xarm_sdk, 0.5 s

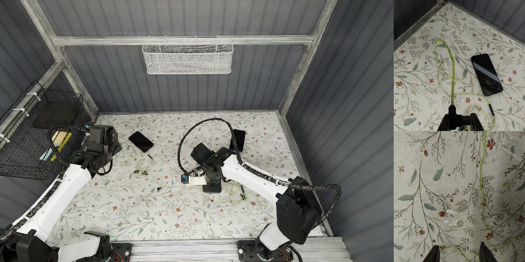R 219 -103 111, 10 10 -99, 99 -1 10, 38. L 354 304 226, 72 28 -64, 51 -84 19, 19. Camera -121 -57 882, 64 0 -77, -2 -100 -1
right.set_servo_cartesian([219.0, -102.9, 111.4, 174.2, -5.7, 90.0])
right.set_gripper_position(341)
left.set_servo_cartesian([353.8, 304.0, 225.5, 163.1, -48.1, 43.8])
left.set_gripper_position(173)

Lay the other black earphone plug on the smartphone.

right.set_servo_cartesian([231.1, -37.0, 106.4, 175.9, -8.3, 90.7])
right.set_gripper_position(350)
left.set_servo_cartesian([368.9, 313.6, 136.5, 173.0, -37.5, 42.6])
left.set_gripper_position(127)
